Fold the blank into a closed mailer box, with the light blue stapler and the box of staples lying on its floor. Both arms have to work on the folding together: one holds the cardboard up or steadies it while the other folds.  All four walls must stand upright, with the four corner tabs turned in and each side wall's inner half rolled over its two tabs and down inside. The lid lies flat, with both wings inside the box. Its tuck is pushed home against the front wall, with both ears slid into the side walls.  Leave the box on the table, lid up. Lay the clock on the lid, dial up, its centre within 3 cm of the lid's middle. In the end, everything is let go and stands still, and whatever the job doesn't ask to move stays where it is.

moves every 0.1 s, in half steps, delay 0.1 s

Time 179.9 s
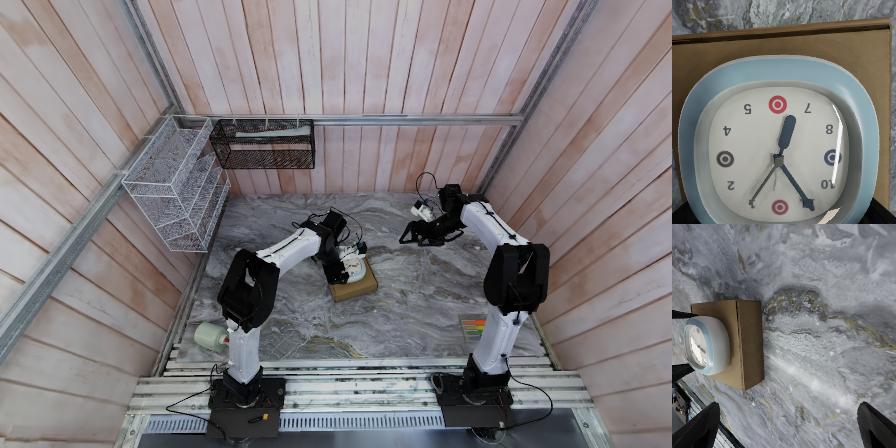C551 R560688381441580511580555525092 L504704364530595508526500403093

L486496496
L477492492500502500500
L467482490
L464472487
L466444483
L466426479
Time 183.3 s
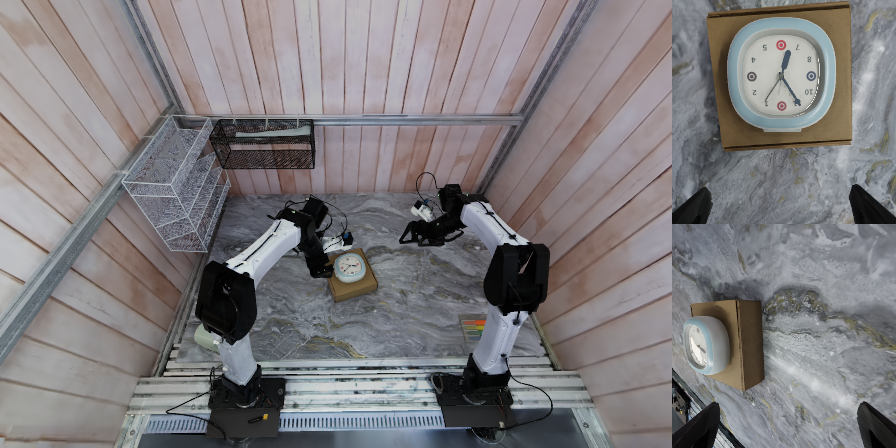C551 R560688381441580511580555525092 L492688361530595509526500403093

done
